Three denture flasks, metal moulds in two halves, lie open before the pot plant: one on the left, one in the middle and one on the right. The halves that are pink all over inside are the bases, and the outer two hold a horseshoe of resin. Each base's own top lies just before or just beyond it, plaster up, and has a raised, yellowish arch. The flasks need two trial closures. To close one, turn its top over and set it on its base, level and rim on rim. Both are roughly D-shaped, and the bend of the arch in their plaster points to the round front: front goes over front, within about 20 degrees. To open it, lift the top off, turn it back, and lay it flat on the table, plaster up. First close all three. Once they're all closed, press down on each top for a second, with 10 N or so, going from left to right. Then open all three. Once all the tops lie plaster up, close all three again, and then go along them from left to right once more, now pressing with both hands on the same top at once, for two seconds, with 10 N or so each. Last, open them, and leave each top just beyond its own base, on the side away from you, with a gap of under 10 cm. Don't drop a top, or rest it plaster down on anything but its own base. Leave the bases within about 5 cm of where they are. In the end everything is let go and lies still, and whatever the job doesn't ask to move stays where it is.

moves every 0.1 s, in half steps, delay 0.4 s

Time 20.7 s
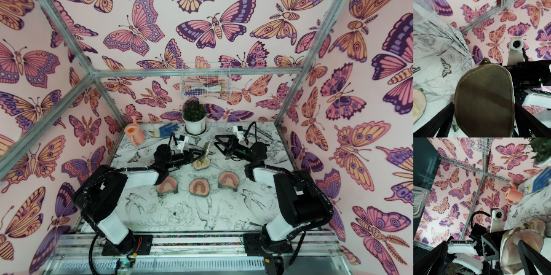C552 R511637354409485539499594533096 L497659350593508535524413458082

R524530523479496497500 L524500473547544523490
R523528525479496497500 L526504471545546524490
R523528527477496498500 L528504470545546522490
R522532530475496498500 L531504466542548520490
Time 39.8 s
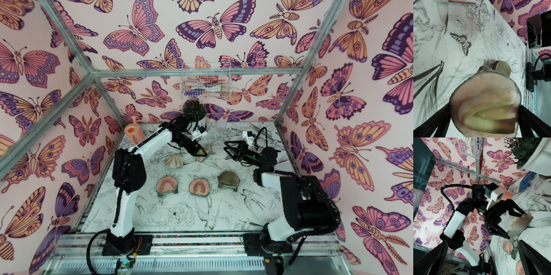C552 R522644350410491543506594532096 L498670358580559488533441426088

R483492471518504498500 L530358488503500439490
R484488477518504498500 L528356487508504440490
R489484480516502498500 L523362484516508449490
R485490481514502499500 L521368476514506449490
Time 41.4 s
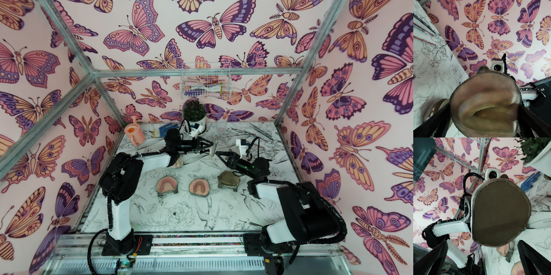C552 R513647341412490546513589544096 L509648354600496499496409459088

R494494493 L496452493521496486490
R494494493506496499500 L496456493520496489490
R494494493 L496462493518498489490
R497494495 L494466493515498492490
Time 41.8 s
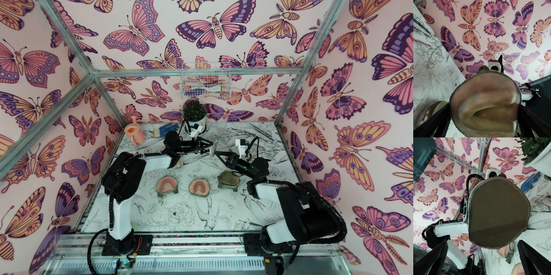C552 R512647341412490547513589544096 L509648354600492499492409460088

R497494495 L495470495513498493490
R497494495 L497478497509498496490
R497494497 L497480497505500497490
R499494496 L498484499
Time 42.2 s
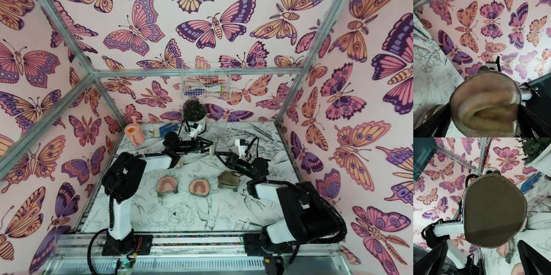C552 R512647341412490546513588545096 L509645353599489500490411456088

R500494498 L498490499
R500494498 L500494500
R500494500
R502494500
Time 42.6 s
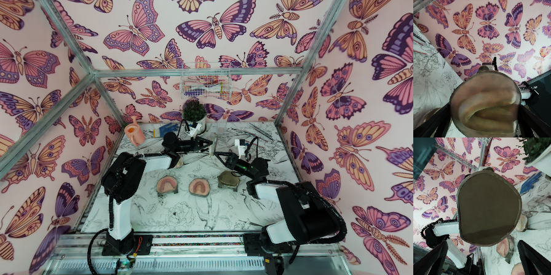C552 R512647341412490546513588546096 L509643353599487500488413452088

R502496500
hold
hold
hold
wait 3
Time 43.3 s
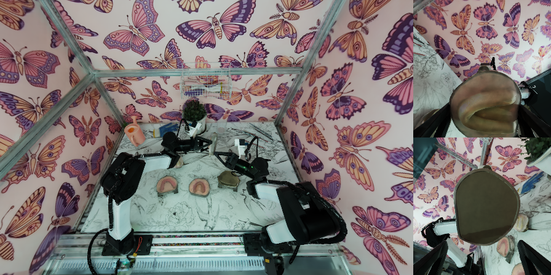C552 R512646341411489545513587547096 L509642353599486500488413452088

hold
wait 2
R488502503498502500500
R478504503
R476502512
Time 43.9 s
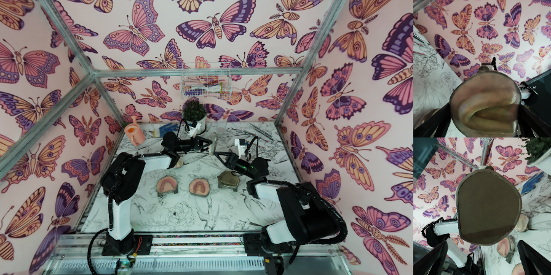C552 R512646341411489545513587547096 L509642353599486500488413452088

R481502521
R495506538494506500500
R503514545491506498500
R505518538491506498500
R509514535491506498500 L500504498
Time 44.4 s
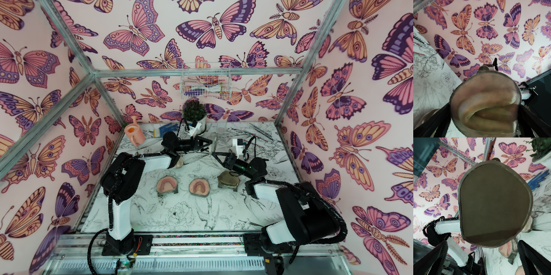C552 R509644340411487543511587549096 L509642353599486500488413452088

R510512532493504498500 L500504498
R510510532493504498500 L500504498
R509510529494502500500 L500504498
R506510525494502500500 L500506498
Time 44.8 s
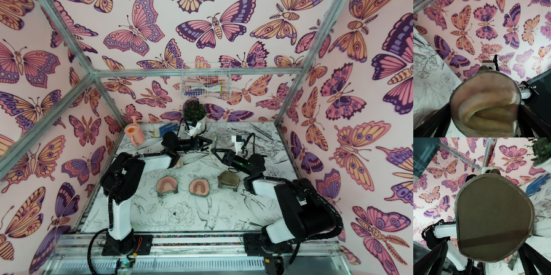C552 R508643344411487544512587549096 L509642353599486500488413452088

R506508525494502500500 L500506498
R506508525494502500500 L500506500
R506508523494502500500 L500506500
R504510517494500500500 L500506500
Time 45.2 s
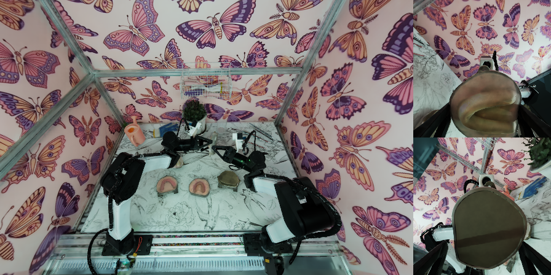C552 R509643347411488545512587548096 L509642353599486500488414451088

R501512514492500500500 L500506500
R501514512492500500500 L500506500
R501514512494502500500 L500506500
R503514512494502500500 L500506500
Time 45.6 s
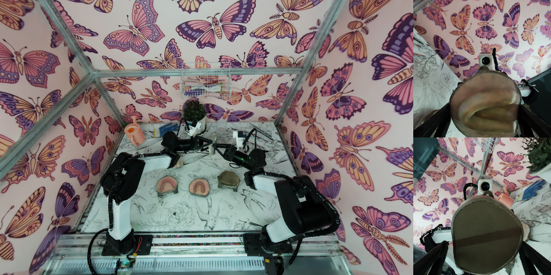C552 R510642349412488545513587548096 L509641353599486500487414451088

R502514510494502500500 L500504500
R501512506494502500500 L500504500
R501510504
R500506502
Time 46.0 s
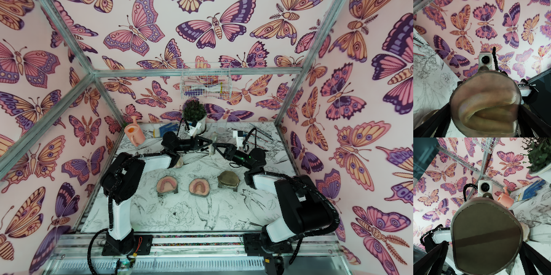C552 R510642349411488545513587548096 L509642353599486500487414451088

R500506502
R500504502
hold
hold
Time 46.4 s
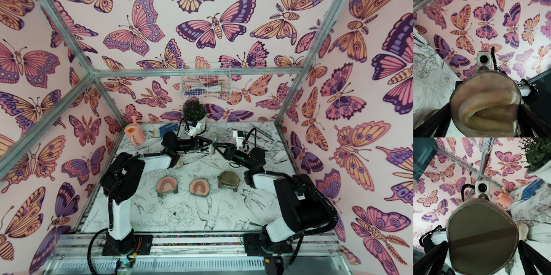C552 R510643350412489545513587547096 L509642353599486500488413452088

hold
hold
R500500500500500500465
R500500500500500500465
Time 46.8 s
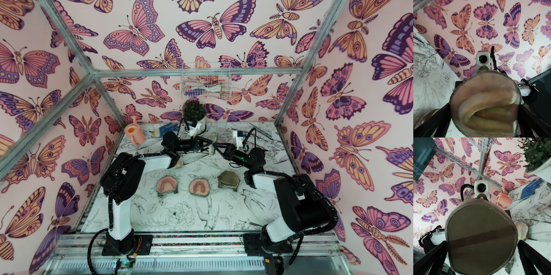C552 R510643350412489545513588546096 L509642353599486500488413452088

R500502500500500500476
R500502500500500500476
R500502500500500500476
hold
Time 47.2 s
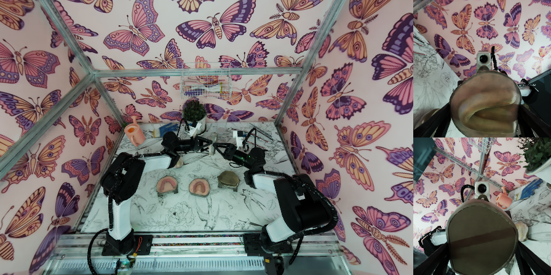C552 R510643350412489546513588546085 L509642353599486500488413452088

hold
L498500500500498500514
L497498503502498500508
R516502496501498496490 L489498505502498500508
R531498490504496493490 L484498508
R537502484507490480490 L475498508
R541504482511486468490 L468498510
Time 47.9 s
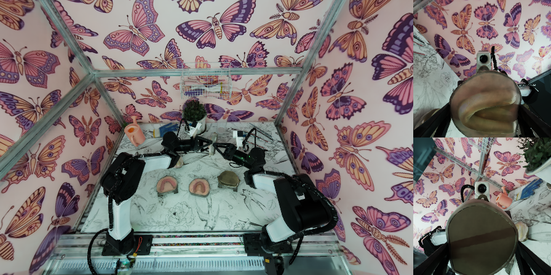C552 R510643350412490546513588545085 L509642353599486500488413452091

R534512479515482459490 L455496511500496500500
R519504468522474457490 L452504508495494503500
R499490457532464457490 L450510496487492505500
R493486448536460456490 L448510488483490504500
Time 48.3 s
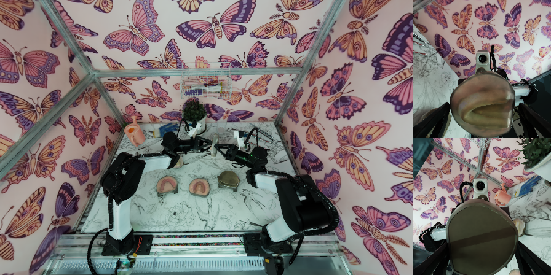C552 R514646350410495543516588545085 L508642353599486500488413452095

R488492445534458456490 L446508483481488505500
R487500441532458457490 L446504483479484505500
R487506439529458458490 L450500482478482503500
R485508440529460460490 L452504481476482504500
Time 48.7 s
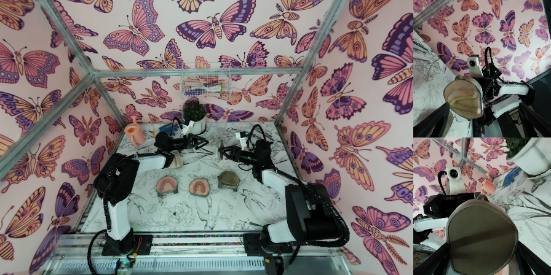C552 R518653349409515538532583545085 L501639354599484505489415448095

R480512443527460460490 L456508482474480504500
R478516446525460461490 L458514482470480505500
R478518452523462461490 L458516482470480505500
R479516456521464462490 L458516482470480505500
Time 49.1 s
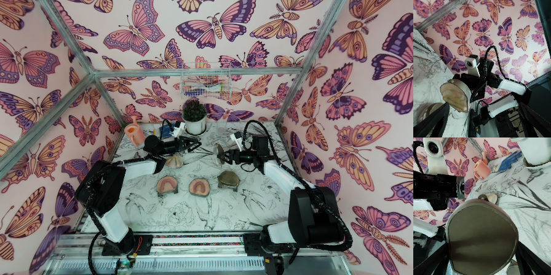C552 R518657345410535526543570557085 L492634348598483512491414449095

R479514458522464464490 L461518483468480506500
R478512462522466464490 L462520481468480506500
R477510467520466464490 L464522480467480506500
R476510469520468464490 L464524480467478506500
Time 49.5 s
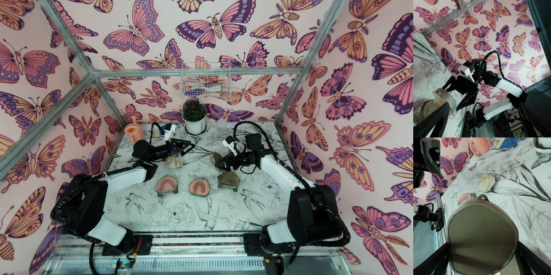C552 R516663338417554515548554569085 L486629342596482521494413452095

R477510473520468464490 L465528482465478507500
R477510475518470465490 L465530482465478507500
R478508477518472467490 L467534485465480507500
R479506481517474469490 L473540490463482509500
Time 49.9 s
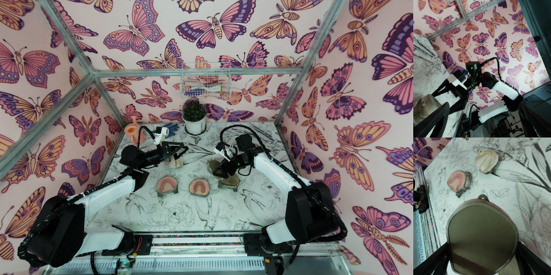C552 R514670333431572507548538579085 L480623335594482530497411454095

R484498485513478478490 L481548499465486509500
R485494489513480478490 L486554503465488509500
R483492492512482481490 L489558505465488509500
R481490490512482483490 L491554504467490508500
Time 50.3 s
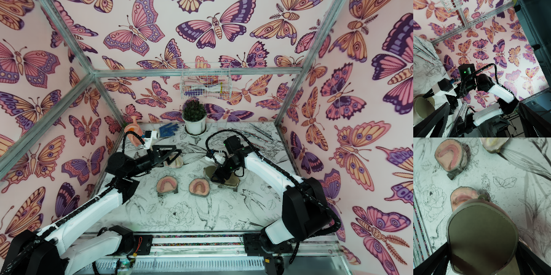C552 R511675328448585504542522588085 L474618328590482538500410457095

R483486492508484490490 L493550506471492507500
R488486493507486488490 L496550507473494507500
R486486493509484485490 L498552507473494507500
R483486490509484485490 L497548503473494509500
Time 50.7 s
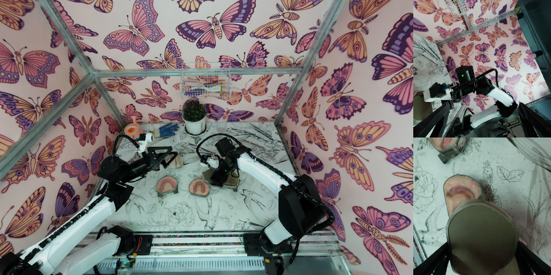C552 R510678327461592504537512592085 L471617325588484545503408462095

R485484489507484486490 L496546501475494508500
R490484492507486488490 L499544502475494506500
R493480496504490493490 L502546508477496508500
R493480496504492499490 L505550511477498508500
